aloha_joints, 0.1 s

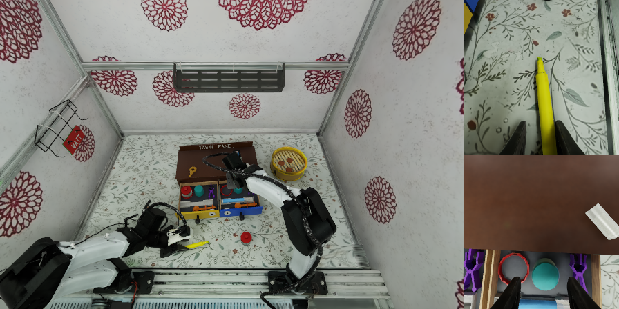R joints 34 99 69 -32 13 24, 369 -101 115, 54 7 -84, 12 -99 -1, 46. L joints -34 68 11 -2 32 37, 130 107 21, 7 -69 -72, -99 -14 4, 30. Camera -139 -87 894, 64 1 -77, 0 -100 -1
[-0.595, 1.181, 0.200, -0.038, 0.550, 0.643, 0.33, 0.586, 1.732, 1.207, -0.556, 0.222, 0.418, 0.50]

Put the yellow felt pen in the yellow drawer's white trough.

[-0.620, 1.262, 0.187, 0.109, 0.513, 0.602, 0.32, 0.487, 1.748, 1.378, -0.778, 0.096, 0.186, 0.49]
